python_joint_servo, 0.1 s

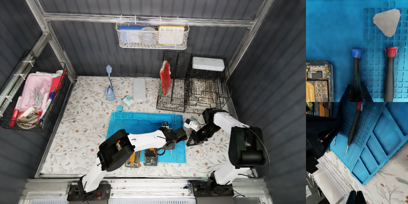R joints -1 97 56 -66 -37 -28, 213 -206 79, -25 61 -76, 27 -71 -65, 0. L joints -64 126 91 -45 -18 -59, 242 -75 22, 33 -1 -94, -6 -100 -1, 9. Camera -95 23 932, 57 -4 -82, -3 -100 3
right.servo_j([-0.018, 1.697, 0.972, -1.160, -0.638, -0.494])
right.gripper.move(0.000)
left.servo_j([-1.121, 2.199, 1.580, -0.790, -0.322, -1.023])
left.gripper.move(0.009)

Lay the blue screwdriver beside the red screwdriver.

left.servo_j([-1.121, 2.225, 1.626, -0.820, -0.320, -1.026])
left.gripper.move(0.000)
